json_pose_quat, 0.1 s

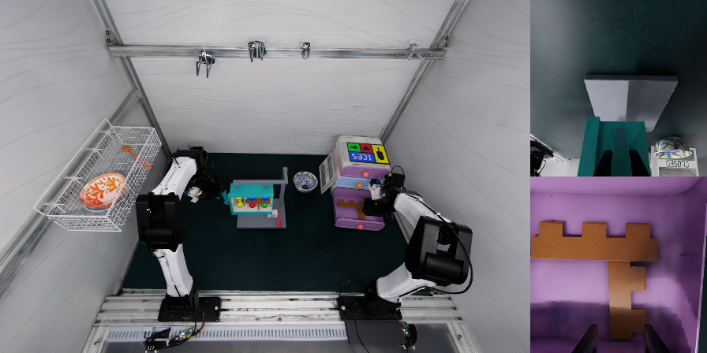R 347 -389 84, 38 -1 -93, -8 -100 -2, 36. L 364 228 145, -2 -42 -91, 100 0 -2, 10. Camera -125 64 865, 64 -2 -76, -1 -100 1
{"right": {"position": [0.347, -0.389, 0.084], "rotation": [0.003, -0.980, 0.042, -0.192], "gripper": 0.036}, "left": {"position": [0.364, 0.228, 0.145], "rotation": [0.148, 0.688, 0.692, -0.160], "gripper": 0.010}}

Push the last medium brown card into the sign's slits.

{"right": {"position": [0.344, -0.386, 0.070], "rotation": [-0.008, -0.981, 0.038, -0.192], "gripper": 0.037}, "left": {"position": [0.363, 0.228, 0.145], "rotation": [0.148, 0.688, 0.693, -0.161], "gripper": 0.000}}
